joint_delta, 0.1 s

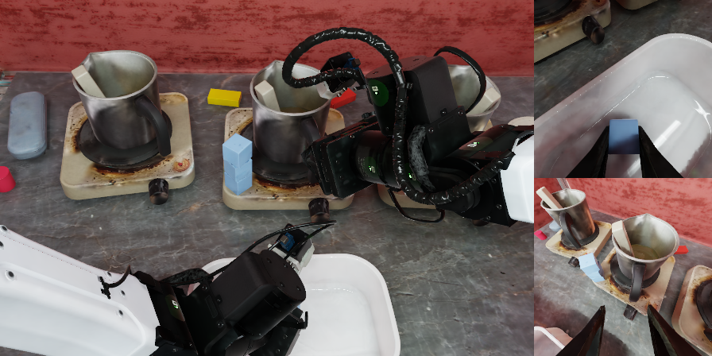R joints 36 87 52 -1 3 4, 357 -56 161, 69 42 -59, 52 -85 0, 48. L joints -64 94 33 13 -18 -22, 203 -2 31, 55 -44 -71, -60 -80 3, 29. Camera -85 29 599, 67 -2 -74, 0 -100 2

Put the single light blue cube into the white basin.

R500500500500500500501 L500497491507479499485
